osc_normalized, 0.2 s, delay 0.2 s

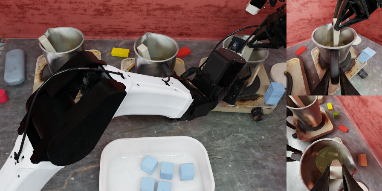R 511 -285 170, 31 58 -75, 91 -40 6, 23. L 414 -206 123, 75 -52 -40, -57 -82 0, 18. Camera -85 29 599, 67 -2 -74, 0 -100 2

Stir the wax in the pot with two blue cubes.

[-0.057, 0.070, 0.003, -0.003, 0.005, -0.109, 1.00, 0.000, 0.000, 0.000, 0.000, 0.000, 0.000, 1.00]
